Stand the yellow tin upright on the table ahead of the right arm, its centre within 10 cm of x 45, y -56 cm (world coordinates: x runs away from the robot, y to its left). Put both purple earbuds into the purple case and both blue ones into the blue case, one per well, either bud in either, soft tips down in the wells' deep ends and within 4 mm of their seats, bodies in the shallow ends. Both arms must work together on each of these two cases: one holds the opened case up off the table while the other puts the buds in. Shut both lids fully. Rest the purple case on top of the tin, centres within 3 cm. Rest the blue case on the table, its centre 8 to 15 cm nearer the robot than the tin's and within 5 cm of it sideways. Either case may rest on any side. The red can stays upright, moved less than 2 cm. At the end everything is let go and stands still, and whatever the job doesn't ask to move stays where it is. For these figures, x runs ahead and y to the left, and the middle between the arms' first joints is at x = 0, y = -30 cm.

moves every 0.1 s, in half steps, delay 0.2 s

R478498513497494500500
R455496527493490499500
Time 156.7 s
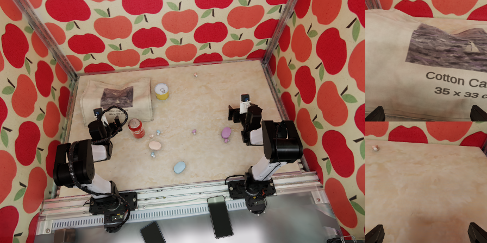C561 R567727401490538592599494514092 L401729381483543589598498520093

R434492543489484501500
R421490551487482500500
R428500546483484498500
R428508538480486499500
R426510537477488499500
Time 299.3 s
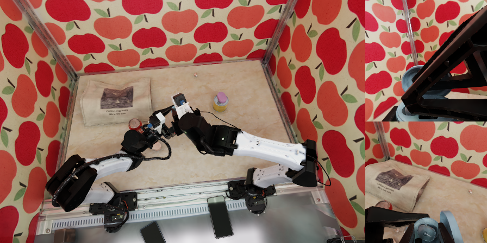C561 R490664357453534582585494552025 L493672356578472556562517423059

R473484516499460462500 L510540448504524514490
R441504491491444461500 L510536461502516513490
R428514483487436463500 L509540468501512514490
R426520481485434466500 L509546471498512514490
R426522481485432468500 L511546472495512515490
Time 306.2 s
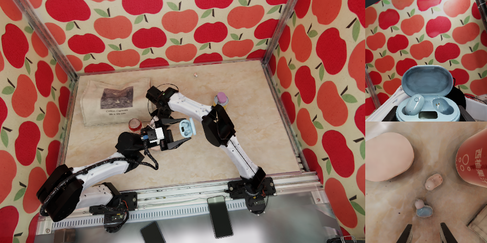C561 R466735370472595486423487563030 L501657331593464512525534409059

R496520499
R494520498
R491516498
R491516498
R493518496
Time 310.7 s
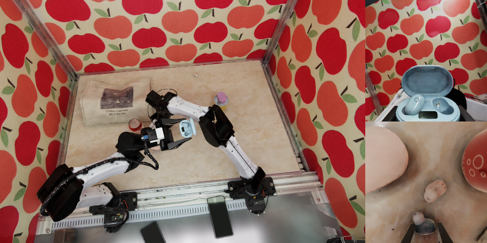C561 R464741369471595487425486564021 L501657331593464511524534409059

R500500500500500500495
R500500500500500500495
R502480501500502500506 L500506497499502502490
R506460502 L500510494
R517446502494512500500 L497538482496510510490
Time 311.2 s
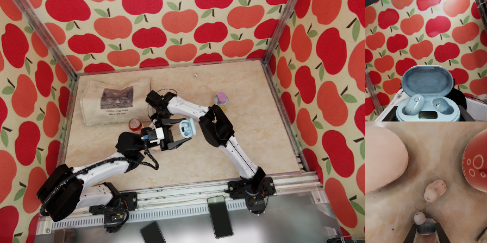C561 R464741369471595487425486564019 L501657331593464511524534409059

R527442499487524500500 L496566470493516518490
R538440493480536499500 L495582464489520522490
R539428489476542500500 L493582462488520524490
R541420483472546502500 L490568465489518519490
R541424474470548501500 L489560464490518518490
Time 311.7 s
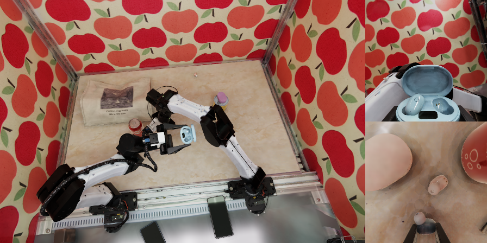C561 R467737368473595484431493572019 L502665328596471506516533407059

R541436464467548498500 L489558467490516515490
R541444459466548497500 L489556470488516516490
R539446457464548496500 L488554471490514515490
R539444457463548497500 L487550473490514515490
R538442456463546497500 L487550473490514515490
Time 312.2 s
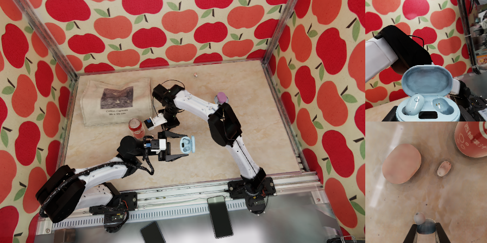C561 R474730365472593477454509588019 L501674323598481498503529404059

R539442455464546496500 L488550474488512514490
R536442452464546496500 L488550474488512514490
R535442451464546496500 L488550474488512514490
R533442449461544496500 L488550474488512514490
R533442449461544496500 L487550475488512514490
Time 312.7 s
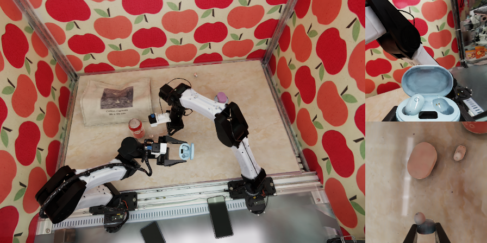C561 R481725358471590466481529594019 L500681319599488492495524403059

R533442449461544496500 L487552475488512516490
R535442448460544494500 L487552475488512516490
R530440450460544494500 L488554474487512515490
R528440450460544494500 L487556473487512515490
R528440450460544494500 L488556474488512516490
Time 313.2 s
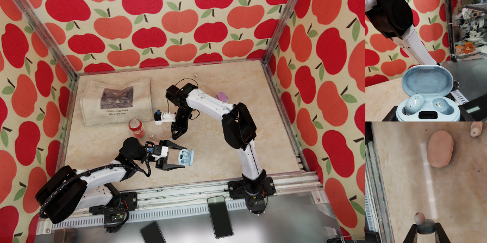C561 R487719350468584456508549587019 L499688316599494485487517402059

R529438448460544494500 L488556474488512516490
R528436450460544494500 L488556474488512516490
R525436450458542493500 L488560471487512515490
R523438452458542493500 L488560471487514515490
R522440450458542490500 L488558468487514515490
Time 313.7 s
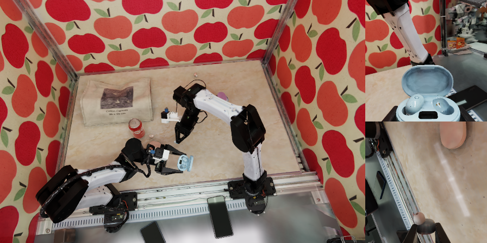C561 R492712343462576447533564569019 L498695313598501480480510403059

R523440449457542489500 L488552468488516514490
R522440450458540490500 L488550465490516512490
R520442449457540489500 L488550465490516512490
R519444450456538486500 L488550465490516512490
R518448449456536483500 L489544464490516512490
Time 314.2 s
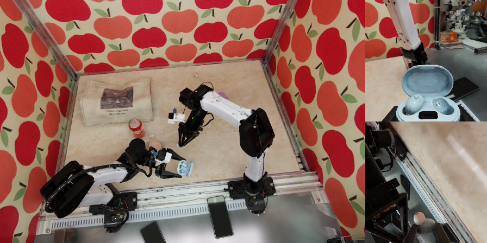C561 R495705335456567441553573543019 L497703310596506474474502404059

R518450449456534480500 L490544462491516511490
R517456443456532478500 L490540462491518511490
R518458442457530476500 L492540464491518508490
R517464438457528473500 L493534468492518506490
R517468435458524472500 L496526468493516505490
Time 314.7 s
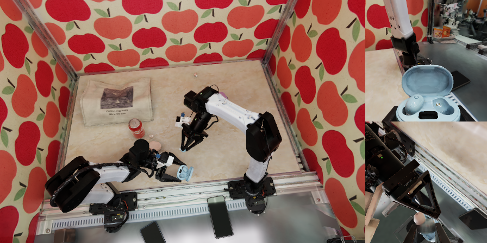C561 R498700328452560436570570513019 L497709307594510467468495405059

R515474437461520469500 L499514473497516500490
R515480437462518467500 L503506479500516497490
R517484441468514467500 L506502487500514497490
R517488443472512471500 L509492492501512493490
R516488453478510476500 L509488492501512493490
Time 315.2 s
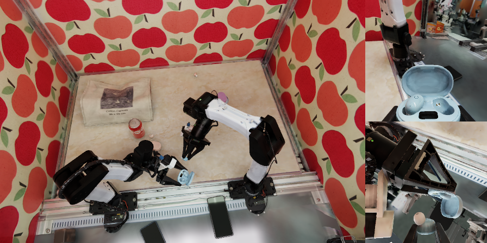C561 R500698318457555429584554491019 L498714304591513461463488408059

R514486465483508486500 L505490491501510493490
R514486472488506490500 L504486493500508494490
R512488474490504494500 L504486495498506496490
R512490471490504494500 L507484498497506497490
R513492469491504495500 L508486499494506498490
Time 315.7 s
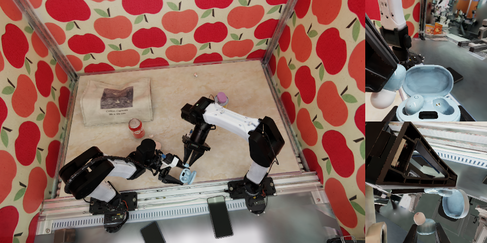C561 R501699312462554425590540483019 L500713305591511459460489409059

R512492471491502495500 L508488499494506498490
R510490477494502498500 L505492497493506499490
R507488482 L502492494496506499490
R506488487 L499492492497506497490
R508488488496502505500 L498496490498506499490
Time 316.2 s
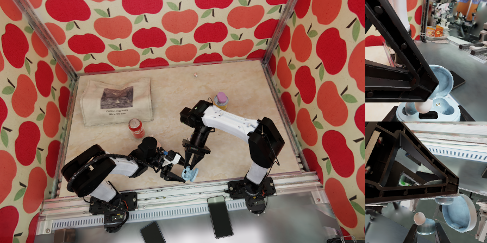C561 R502700309465554423593533482019 L502711307591510459461488409059

R508488488498502506500 L496498489498506499490
R508488488498502506500 L496498489498506499490
R505488491498502506500 L496498489498508499490
R501490496 L496498489498506499490
R498496499 L497500492
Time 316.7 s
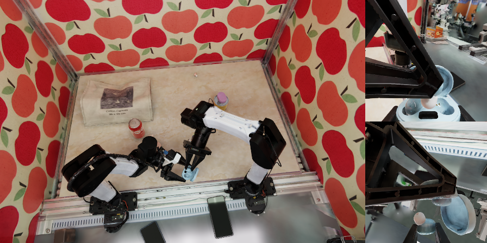C561 R503699308465553423592533481019 L502710307591509459460488409059

L498500496
hold
hold
hold
hold
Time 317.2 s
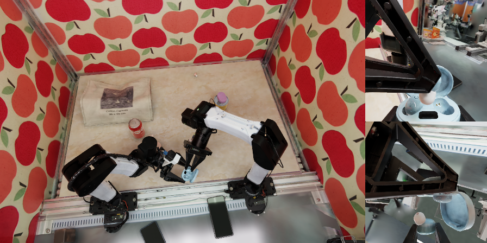C561 R503698307463552423592534480019 L502710306590508456457488410059

R500510494501500498500
R498516487
R497522482503498497500
R493520481
R494512489
R494512492
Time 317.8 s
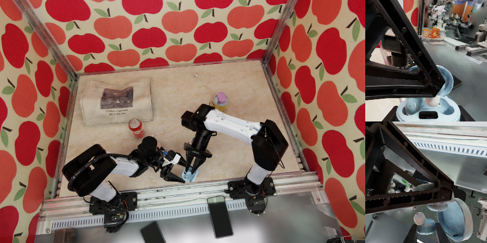C561 R503701305465552422592533480019 L502710306590508456457488410059

R492512493
R495510493
R494510492
R494510495
R494512492
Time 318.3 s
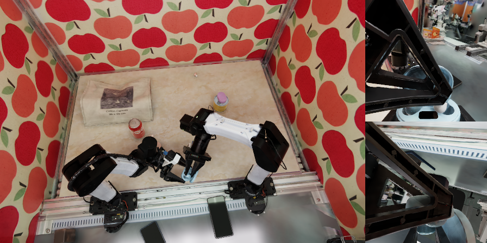C561 R503704303465553423593533481019 L502710306590508456457488410059

R494512495
R493508496
R494502498
R496500499
hold
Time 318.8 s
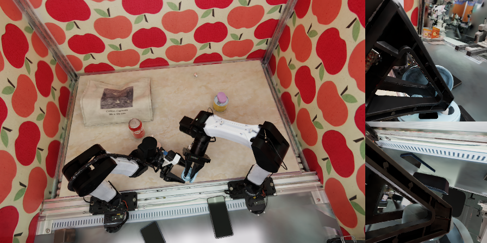C561 R502706302465553423592533480019 L502710306590508456457488410059

hold
R497500497
R495500496
R494500495
R495500496
R497500497
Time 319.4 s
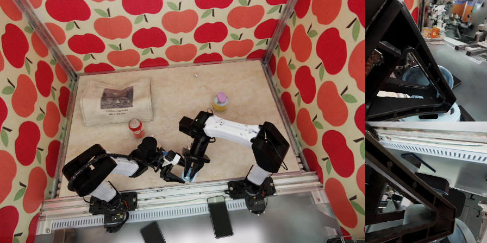C561 R501706302465553423592533481019 L502710306590508456457487410059

hold
hold
hold
R500502500501500498514
R500502500501500498507
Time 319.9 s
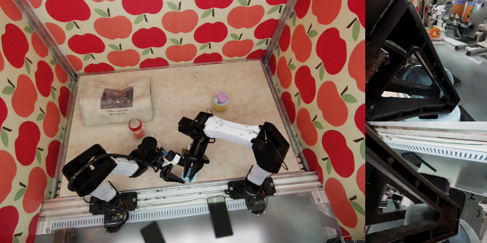C561 R501705302465553423592533480019 L502710306590508456457487410059

hold
R503504500
R504502501
R504504501
R503502500
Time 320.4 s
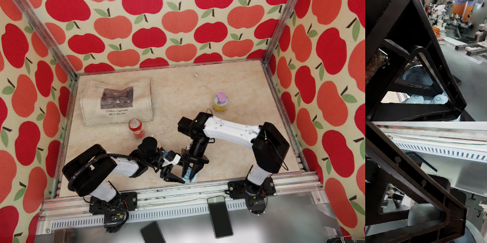C561 R500705301464553423592534480026 L502711306590508456458487410059

hold
hold
R503490505
R505480510
R507466519
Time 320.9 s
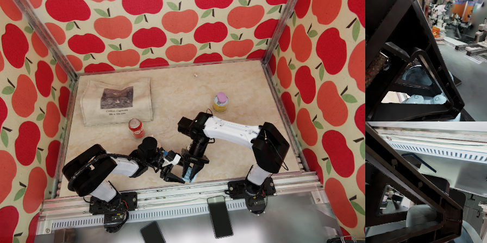C561 R501706301465553423592533481026 L502711306590508456458487410059

R506456526
R504452538508500507500 L490506518499492502490
R503456539511498509500 L480512535497484503490
R500468543522498511508 L473520553496476505490
R499474547534500516508 L467526556495474506490
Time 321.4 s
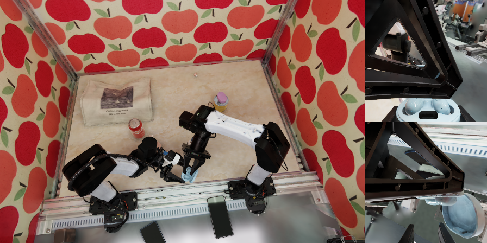C561 R502698305464555424592534481026 L501711307590508458459487410059

R496476557544502517510 L472526557496472507490
R495470567551506518506 L476522558498472506490
R492464586552510513513 L483514565499470504490
R493466597549514505510 L488506569499470504490
R494474590538516501505 L493500563500474503490
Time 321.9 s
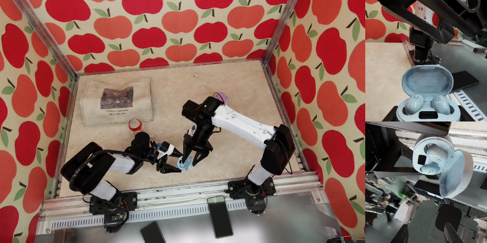C561 R502693313459566437589544488041 L496713319596510474476485404059

R501482591538514493507 L497484571503472500490
R507490593536512486507 L500474579504470498490
R505494583532510488500 L499476571503472500490
R502504581536506489500 L499476565503474497490
R503512576542502488500 L497476558503476497490
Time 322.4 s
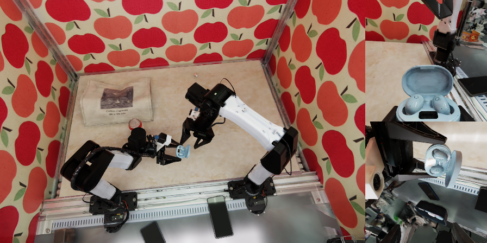C561 R502686329454579460588547492055 L495711331599510491492487401059

R495512583549500489500 L497474556504476495490
R489510586555498492500 L498470554507478495490
R485510572544498495500 L499474541507484495490
R479508567542498497500 L499474538507484495490
R478504563540496500500 L498474536507486492490
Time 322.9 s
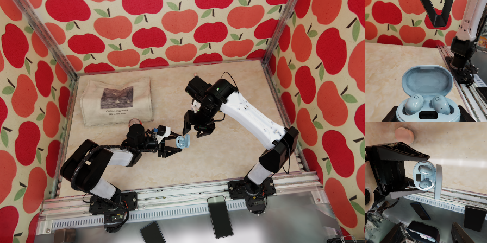C561 R504687339461590480592540500055 L495708340600509503504489401059

R476502561541496501500 L498474536507486492490
R477500551531498503500 L498478530507488495490
R478502544526498504500 L498480527507490495490
R481502537523498504500 L498482527507490495490
R481504534520498504500 L499478528505490494490
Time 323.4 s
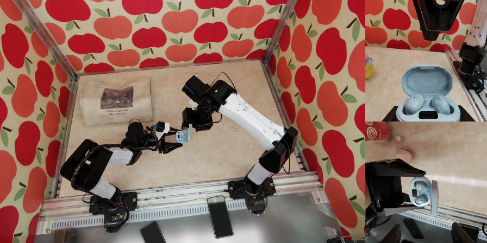C561 R503688346464593495593536507055 L495705344599507509510491401059

R481506531520498504500 L499478528505488494490
R481504531520498504500 L498480530505488494490
R481500528519498506500 L499482526505490494490
R483496525516498506500 L499486523504492495490
R486494522513498506500 L498488517504494495490
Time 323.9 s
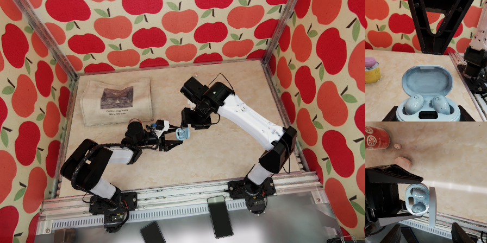C561 R503690348465594501593534510055 L495703347599505513513493401059

R486492519513498506500 L498490514503494497490
R487492518512498508500 L498490514504496498490
R487492518512498508500 L498492514
R488494516510498506500 L498494511
R491496511507498504500 L499498507
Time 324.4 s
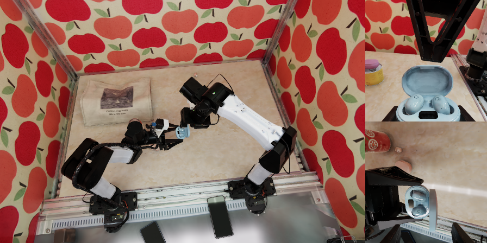C561 R502690350465594503593535511055 L495702348599503515515494401059

R495498506
hold
hold
hold
hold
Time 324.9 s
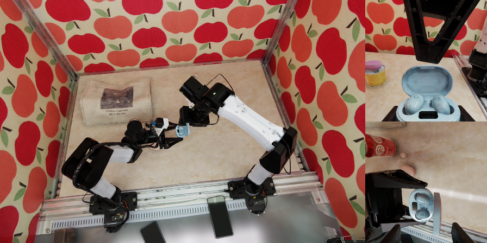C561 R501689351463592507592536513055 L495702349599503516516494401059

R500508497497500503500
R498516499498500509500
R491520498495500515500
R483516498497500519500
R466504500497500521500
R455498500497502521500
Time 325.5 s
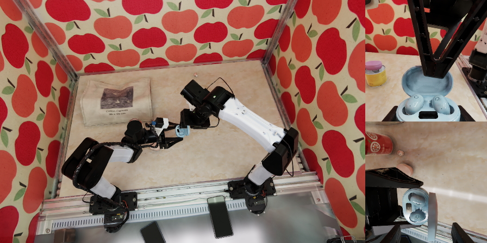C561 R501693350462592506592537513055 L495702349599503516516495401059

R450492499498502514500
R452492498498504509500
R466500497496502499500
R476504506498504493500
R489510509498504487500
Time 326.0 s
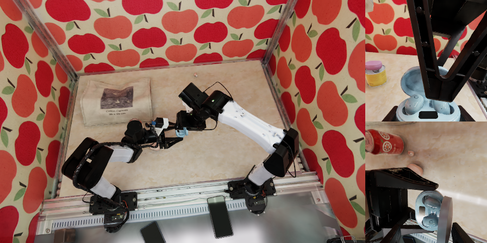C561 R496693349455589506589544515055 L495702349599503516516495401059

R502514507499504483500
R508516507499504480500
R509518505499504480500
R509522505499504480500
R507524504498504477500
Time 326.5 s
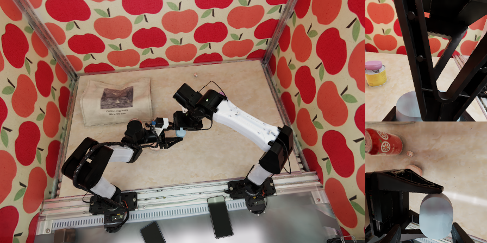C561 R494694349460591507591538516055 L495702349599503516516495401059

R505526504497504482500
R499524504499504486500
R500526503498506490500
R499528502498504490500
R499530502497504492500
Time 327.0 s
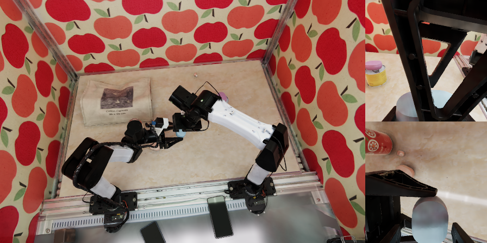C561 R495696349468594508594531517055 L495702349599503516516495401059

R499526504495504493500
R498522506495506493500
R498520506497506495500
R498520506497506495500
R498518506497504495500
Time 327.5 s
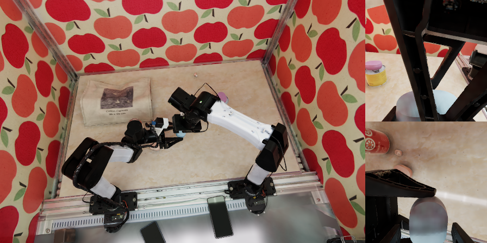C561 R495698349469595509594529517055 L495702349599503516516495401059

R497516503495504496500
R499510502
hold
hold
hold
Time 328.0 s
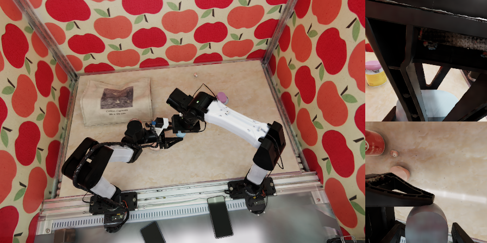C561 R494700350472596508595527515055 L495702349599503516516495401059

R500498500500500500492
R500498500500500500492
R500498500500500500484
R500498500500500500484
R500498500500500500488
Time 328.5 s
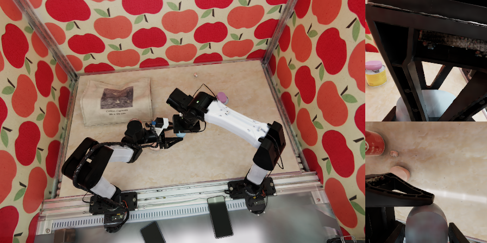C561 R494700350472596508595527514045 L495702349599503516516495401059

R500498500500500500490
R500498500500500500492
R500498500500500500492
L500500500500500500519
L500500500500500500519
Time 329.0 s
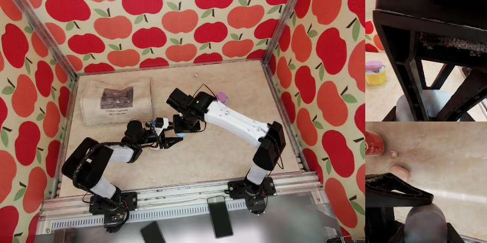C561 R494700350472596508595527514040 L495702349599503516516495401059

L500500500500500500515
hold
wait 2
R504498501 L474500493
R510500501 L447500488
R533506510498504499490 L438500486
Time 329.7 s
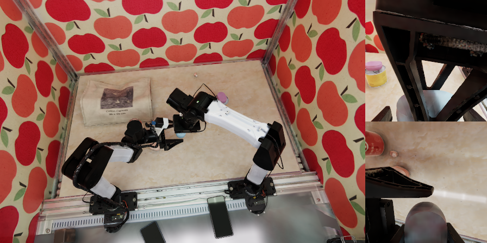C561 R494700350472596508595527514040 L495701350599503516516495401077

R557512517498508496490 L444504476
R576524529498516493490 L471508472496508502500
R582524534499520492490 L485512474493508502500
R579524537502522491490 L494512479493506502500
R554514526505514494490 L494514482493504502500
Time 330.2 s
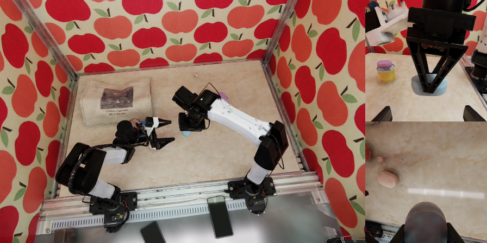C561 R502704353476597507597523506040 L485700350598501519519497402077

R555518529507516492490 L496514483493504502500
R558520534507520492490 L496514483493504502500
R570528542505526491490 L495510488494504500500
R559520535507520492490 L497504492
R559522533507520492490 L498502496
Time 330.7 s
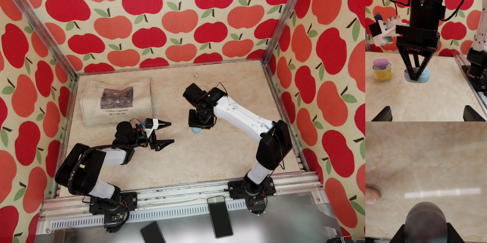C561 R513709360484598509598517493040 L485701349599502517517496402077

R561526534506522490490
R571536537505526488490
R560526531506522490490
R560532531506522490490
R563538531505522488490
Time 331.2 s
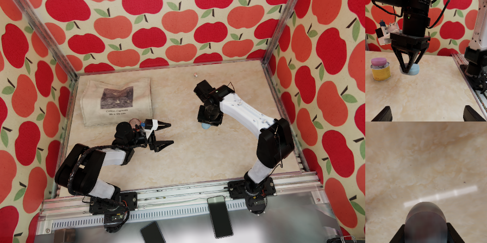C561 R525714367491599511597511477040 L485701348599502516516495401077

R574546537503526487490
R562538530502522489490
R559540527502522489490
R554540523502520489490
R555542522502522489490
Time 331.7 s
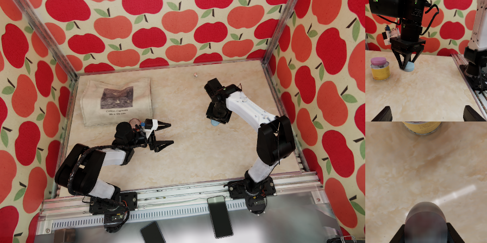C561 R537720374498599514593507463040 L485701348599502516516494402077

R554540520502520489490
R539530513502514491490
R530528508501510493490
R527528505501510493490
R529530504501510493490
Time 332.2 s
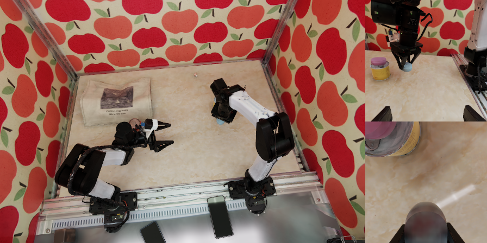C561 R544725378504599515588504453040 L485701348599502516516494402077

R528530501499510492490
R526528501500508494490
R526526501500508494490
R527526499500508494490
R523524498500506494490
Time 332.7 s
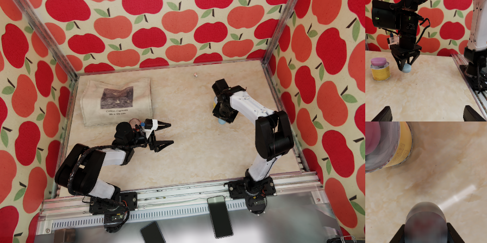C561 R546728379505599515586503449040 L485701348599502516516494401077

R520520496500504494490
R515518495500504494490
R515516495498504493490
R514514493498502493490
R515514492497502495490
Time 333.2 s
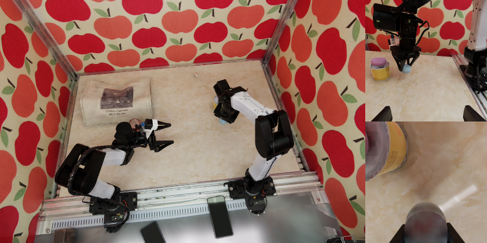C561 R548729380506599516585503447040 L485701348599502516516494401077

R514512493
R512510492
R510506495
R504504498
hold
